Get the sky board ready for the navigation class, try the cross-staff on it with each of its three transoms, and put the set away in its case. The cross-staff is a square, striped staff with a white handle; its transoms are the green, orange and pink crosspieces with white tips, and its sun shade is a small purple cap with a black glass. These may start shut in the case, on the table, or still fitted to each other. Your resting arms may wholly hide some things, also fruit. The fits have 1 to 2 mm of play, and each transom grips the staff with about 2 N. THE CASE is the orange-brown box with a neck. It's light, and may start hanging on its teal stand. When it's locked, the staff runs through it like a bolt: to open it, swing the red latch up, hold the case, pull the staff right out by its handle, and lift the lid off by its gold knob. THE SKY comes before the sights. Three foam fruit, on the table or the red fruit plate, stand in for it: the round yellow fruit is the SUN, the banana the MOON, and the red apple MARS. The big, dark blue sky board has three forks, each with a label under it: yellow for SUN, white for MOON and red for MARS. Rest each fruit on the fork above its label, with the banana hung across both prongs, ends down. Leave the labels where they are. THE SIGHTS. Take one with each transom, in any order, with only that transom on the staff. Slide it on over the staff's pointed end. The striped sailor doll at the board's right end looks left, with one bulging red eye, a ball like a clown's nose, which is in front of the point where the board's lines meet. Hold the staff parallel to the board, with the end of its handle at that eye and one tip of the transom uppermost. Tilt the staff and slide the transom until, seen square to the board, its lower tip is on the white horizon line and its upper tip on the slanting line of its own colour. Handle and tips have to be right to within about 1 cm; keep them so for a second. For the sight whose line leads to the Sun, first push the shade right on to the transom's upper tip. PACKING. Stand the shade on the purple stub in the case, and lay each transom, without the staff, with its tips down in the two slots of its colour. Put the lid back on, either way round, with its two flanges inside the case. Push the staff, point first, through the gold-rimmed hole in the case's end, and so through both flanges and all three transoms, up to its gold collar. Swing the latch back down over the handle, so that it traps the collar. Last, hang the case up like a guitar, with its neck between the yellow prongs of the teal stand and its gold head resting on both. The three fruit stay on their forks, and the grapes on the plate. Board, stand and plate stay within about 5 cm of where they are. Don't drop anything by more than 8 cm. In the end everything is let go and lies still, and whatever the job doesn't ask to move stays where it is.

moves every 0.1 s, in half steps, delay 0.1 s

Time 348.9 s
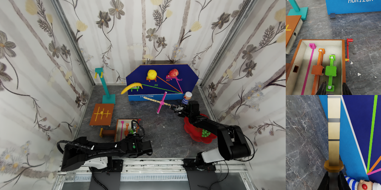C551 R575699386463552577533430563013 L488696329491562578600508505026

R534474558539498516490
R537468561544498519490
R550476567546500519490
R541478552537500515490
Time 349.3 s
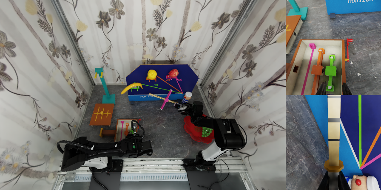C551 R583701394462540584539425553013 L488696329491562578600507505026

R532468553544504514490
R522458557548504514490
R521462559548506514490
R517460557548510509490
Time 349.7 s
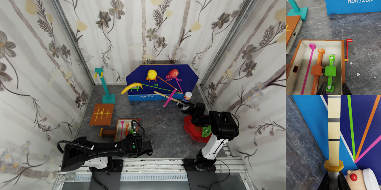C551 R588705400463529589544422544013 L488696329492562578600507505026

R515446556552514506490
R511442552552516506490
R512448544545516506490
R509456534536512507490
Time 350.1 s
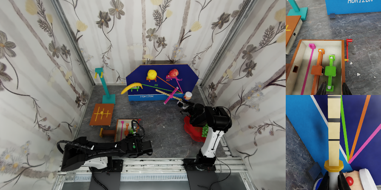C551 R591703407468514594547417529013 L488696329492562578600507505026

R507458529533510505490
R511464526528510505490
R511474524524510506490
R510480524522508505490
